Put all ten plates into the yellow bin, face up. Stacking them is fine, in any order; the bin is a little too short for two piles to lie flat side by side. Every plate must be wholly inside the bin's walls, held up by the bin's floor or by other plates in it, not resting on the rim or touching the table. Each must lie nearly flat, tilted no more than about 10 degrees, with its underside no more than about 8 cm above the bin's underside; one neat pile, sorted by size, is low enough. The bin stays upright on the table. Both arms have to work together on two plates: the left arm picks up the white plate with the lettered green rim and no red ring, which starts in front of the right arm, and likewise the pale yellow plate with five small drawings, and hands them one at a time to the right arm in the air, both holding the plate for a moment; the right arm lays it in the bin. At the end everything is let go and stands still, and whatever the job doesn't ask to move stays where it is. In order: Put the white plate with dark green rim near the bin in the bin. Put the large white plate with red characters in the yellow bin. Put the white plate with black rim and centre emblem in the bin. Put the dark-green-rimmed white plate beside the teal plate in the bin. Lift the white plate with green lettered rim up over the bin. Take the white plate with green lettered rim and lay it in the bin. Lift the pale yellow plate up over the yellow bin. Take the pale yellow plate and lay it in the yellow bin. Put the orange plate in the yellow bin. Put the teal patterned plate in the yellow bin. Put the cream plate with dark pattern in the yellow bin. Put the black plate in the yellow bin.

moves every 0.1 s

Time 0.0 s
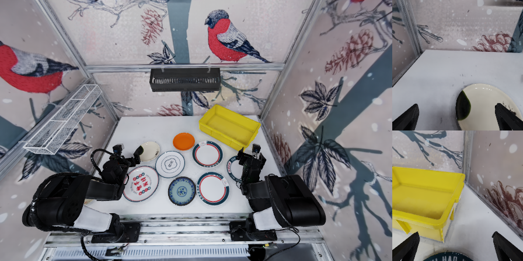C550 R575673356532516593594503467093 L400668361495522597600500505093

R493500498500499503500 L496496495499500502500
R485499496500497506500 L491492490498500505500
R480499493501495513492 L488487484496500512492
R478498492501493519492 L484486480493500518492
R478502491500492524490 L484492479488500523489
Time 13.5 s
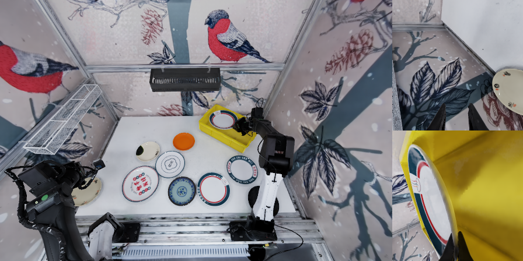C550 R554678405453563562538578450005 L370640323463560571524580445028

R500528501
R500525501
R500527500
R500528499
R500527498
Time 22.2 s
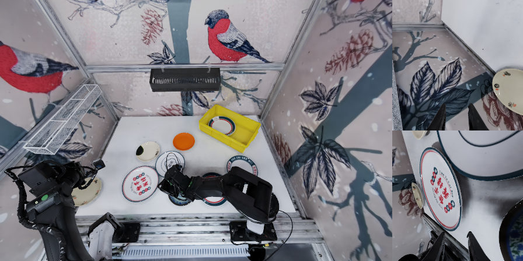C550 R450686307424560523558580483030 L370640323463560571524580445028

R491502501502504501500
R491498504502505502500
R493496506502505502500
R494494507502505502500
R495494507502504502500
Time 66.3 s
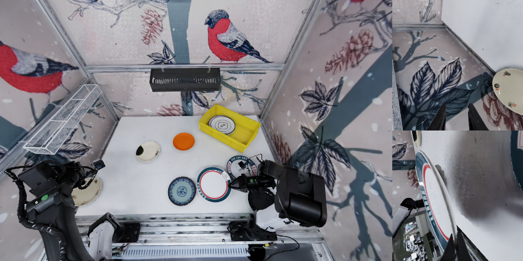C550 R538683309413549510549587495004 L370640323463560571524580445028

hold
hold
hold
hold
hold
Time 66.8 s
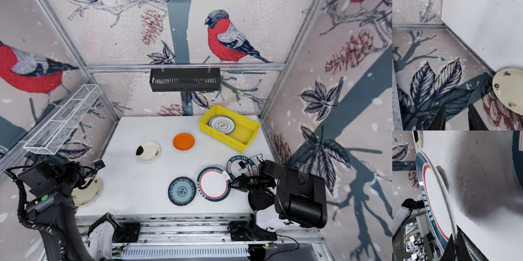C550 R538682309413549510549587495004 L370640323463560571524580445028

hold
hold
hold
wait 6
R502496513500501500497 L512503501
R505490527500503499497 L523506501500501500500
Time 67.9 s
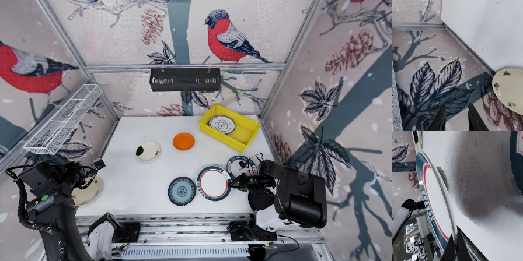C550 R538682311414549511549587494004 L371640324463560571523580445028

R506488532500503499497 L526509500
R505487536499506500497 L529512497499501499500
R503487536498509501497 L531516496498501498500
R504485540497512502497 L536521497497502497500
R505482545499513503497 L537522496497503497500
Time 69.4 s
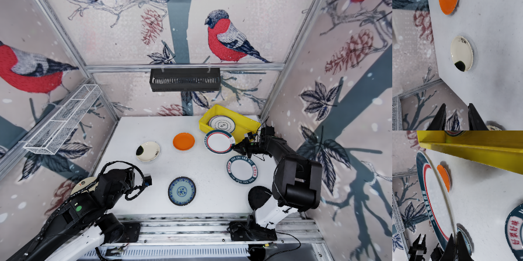C550 R544666358425551543540586469004 L425655324498561579497579439028

R511489560504515499497 L536509506505504498500
R511491560505515498497 L537507506505504498500
R511491561505515497497 L539505506505506497500
R512491562506515497497 L541505506505507497500
R513491563507516497497 L541506506505507496500
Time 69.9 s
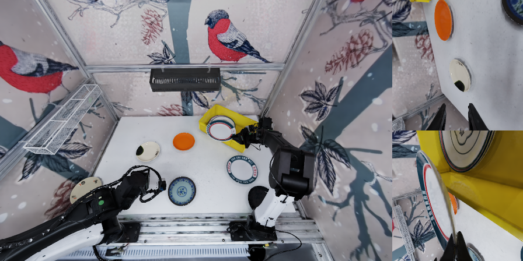C550 R546666376432551553534585460004 L442660324507562579487579440028

R514491563507516497497 L543506506505508496500
R514491563507516496497 L544505505505508496500
R514493564508515496497 L545505505505509496500
R514495564508515496497 L546505504505510496500
R513505559507512495497 L547504505505510496500
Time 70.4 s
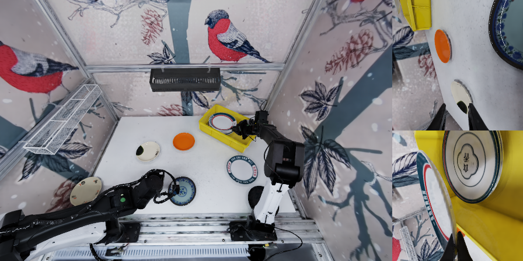C550 R548667392441553561528584454004 L457665325516561578480579442028

R513513555507510494497 L549503504504512496500
R511522543506507494497 L552502503504513495500
R509528533506505493497 L554499503504514494500
R507530527506504493497 L557495504505514493500
R506525525508503492497 L558494504505514493500
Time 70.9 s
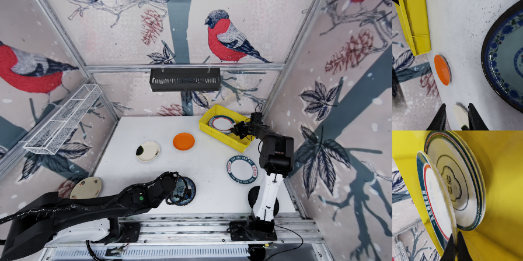C550 R550682402446558561527580447004 L475673325529561574471579446028

R505519524510502492497 L558494503504514494500
R505510522511502493497 L551494502504513494500
R505504521511501494497 L543493501504511495500
R505500519511501494497 L544496501504512495500
R504499516510501494497 L549499500503513496500
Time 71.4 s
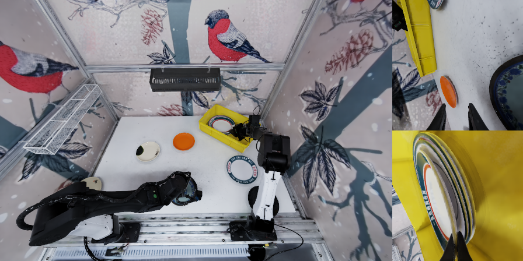C550 R550687404447558562528581448004 L491675326540559570466581452028

R504498515509501495497 L554501500503514496500
R504498515509501495497 L555501499503515496500
R504499514509501495497 L556500499503515496500
R504499514509501495497 L555501499503515496500
R503499513508501495497 L555502498503515496500
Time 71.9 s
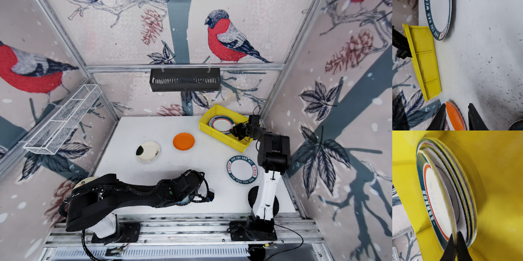C550 R551688405449557564529582450004 L509679327551558564460581458028

R502498510506501496497 L554504497503515496500
R502497508505500498497 L554504496503515497500
R501497505503500499497 L554505496503514497500
R501498503 L551504495502512497500
R501499501 L546504495502510497500
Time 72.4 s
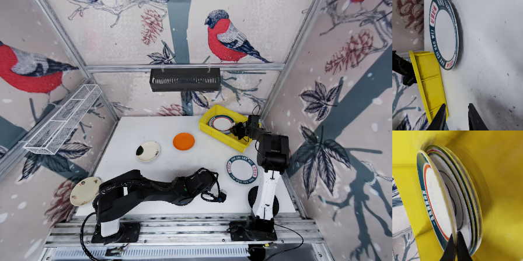C550 R551688407450556566532583454004 L528682327561556556456583465028

L537504495502508498500
L530504495502506499500
L526504495501505499500
L523505496501504499500
L519506496501503500500
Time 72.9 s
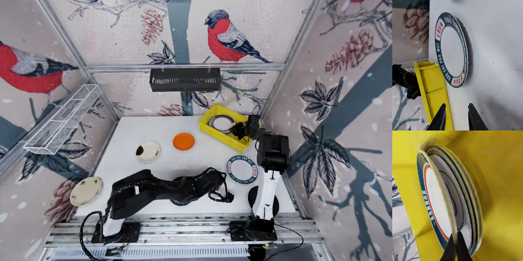C550 R551688407450556567532583454004 L537682327565554554456584468028

L515507495500503501500
L514508495
L514507495
L514508495
L512510494
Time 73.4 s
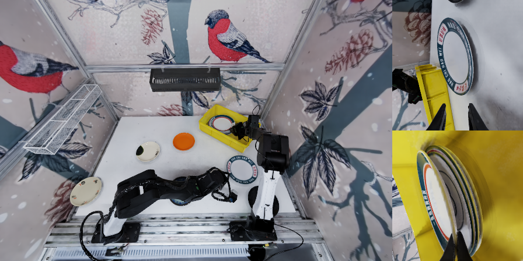C550 R551688407450556567532583454004 L541683328566553553457585469028

L509510494
L506509495
L505508495
L505507495
L505507495
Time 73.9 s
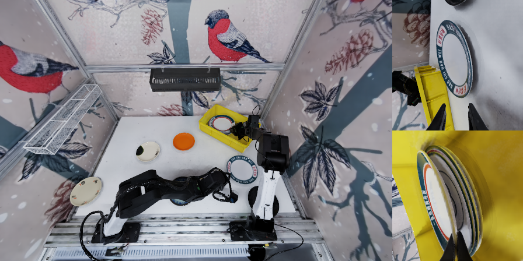C550 R551688407450556567532583454004 L542683327566554553456584469028

L505507496
L503507496
L501504498
hold
hold
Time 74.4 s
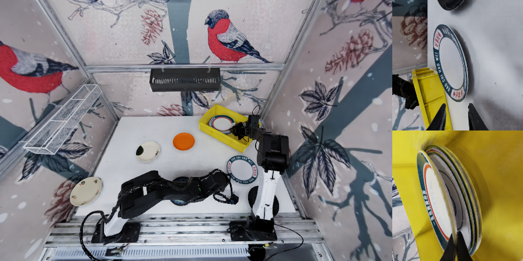C550 R551688407450556566532583454004 L543685326566555552455584469028

hold
hold
R500499500500500500514
R500499500500500500513
R500499500500500500510
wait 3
R500501499495501496500 L506508503
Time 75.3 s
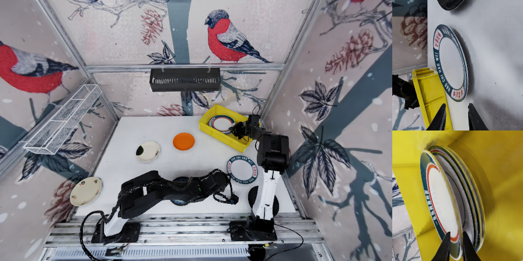C550 R551687408450556566531583454016 L544685326566555552455584469028

R500502499491501492500 L512517506
R501502500487501488500 L515523508
R499508498484501486500 L513525508
R500514492485501489500 L512516509
R502519485487501492500 L515506512501500497500
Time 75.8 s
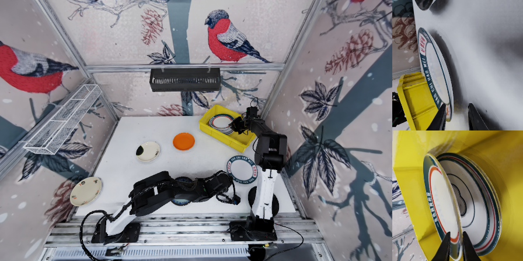C550 R551682411456565562539576448016 L549695328564557551453582469028

R506517481489501495500 L514499512502500496500
R509511483492501496500 L511501509
R510504484494501497500 L504502506
R511498484496501497500 L502501505
R512490482497501497500 L500501504500500499485
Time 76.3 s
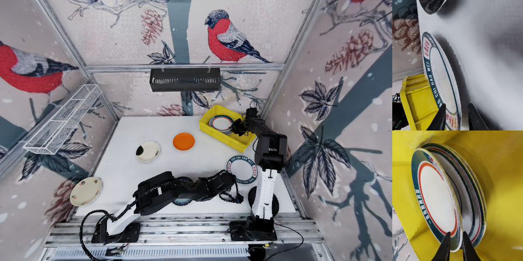C550 R552685407456570557541572443016 L552695329566555552454584470024

R512481480498501497500 L499502504500500499485
R508465478499501497500 L499503504500500499479
R505455475 L499503504500500499486
R502453471499501498506 L499496504
R502457467497501498506 L499490504
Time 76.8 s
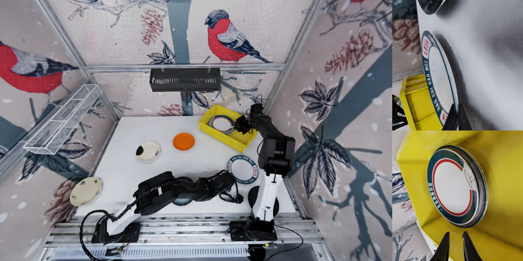C550 R553671402457569559542573446020 L552695329566555552454584470005

R503469469496501499500 L498487504501499498500
R503469466495501499506 L497474502501499497496
R503466462494501499506 L495460501501499496496
R501464460494501499507 L486451492502499496496
R501461462495501499500 L478445484502499495496
